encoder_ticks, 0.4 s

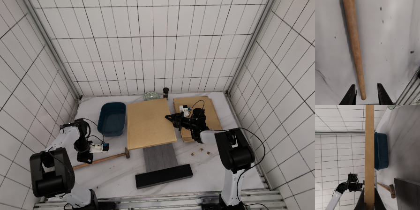R joints 16 114 58 45 -51 83, 436 -45 163, 39 91 -13, -6 -12 -99, 10. L joints 15 92 60 -67 -1 89, 222 363 76, -14 -3 -99, -96 -26 15, 31. Camera -113 1 919, 65 1 -76, 2 -100 0
2232,3349,2705,2565,1472,2987,10,2213,3089,2726,1289,2040,3061,31

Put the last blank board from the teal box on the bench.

2196,3258,2566,2535,1408,2878,0,2087,3142,2781,1285,2071,2911,32
